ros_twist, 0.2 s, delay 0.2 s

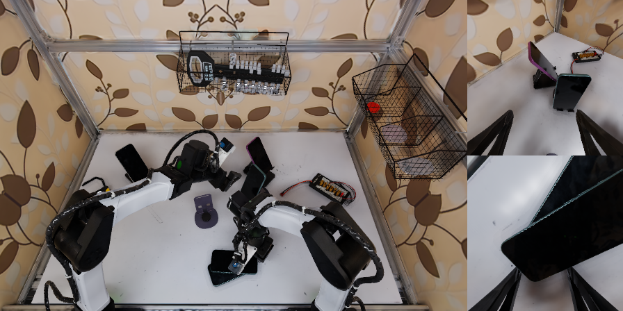R 189 -109 20, -15 7 -99, 56 83 -2, 65. L 420 -39 164, 53 -64 -55, -77 -64 1, 89. Camera -113 -57 884, 63 0 -78, 0 -100 0

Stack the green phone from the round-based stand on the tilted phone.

right_twist: {linear: {x: -0.001, y: 0.005, z: -0.001}, angular: {x: 0.02, y: 0.00, z: 0.01}}
right_gripper: {position: 0.065}
left_twist: {linear: {x: 0.000, y: 0.000, z: 0.000}, angular: {x: 0.00, y: 0.00, z: 0.00}}
left_gripper: {position: 0.088}
